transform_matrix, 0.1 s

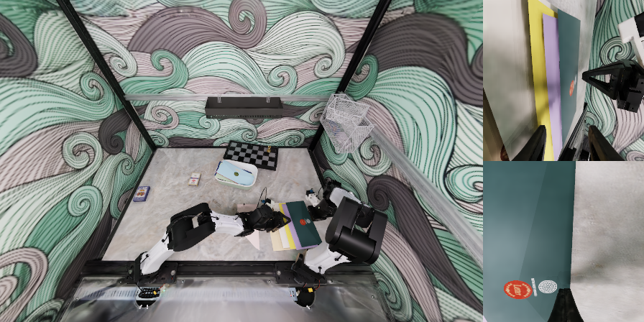R 225 -422 25, -1 6 -100, 16 -98 -6, 0. L 198 -276 43, 15 -89 -42, 6 -42 91, 44. Camera -59 -63 801, 65 0 -76, 0 -100 0
right matrix: 0.987 0.161 -0.010 0.225 0.161 -0.985 0.063 -0.422 0.000 -0.063 -0.998 0.025; gripper: 0.000
left matrix: 0.987 0.063 0.147 0.198 0.160 -0.419 -0.894 -0.276 0.005 0.906 -0.423 0.043; gripper: 0.044

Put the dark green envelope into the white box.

right matrix: 0.989 0.151 -0.008 0.224 0.151 -0.987 0.061 -0.424 0.001 -0.062 -0.998 0.025
left matrix: 0.989 0.057 0.134 0.202 0.145 -0.342 -0.928 -0.287 -0.007 0.938 -0.347 0.056; gripper: 0.045
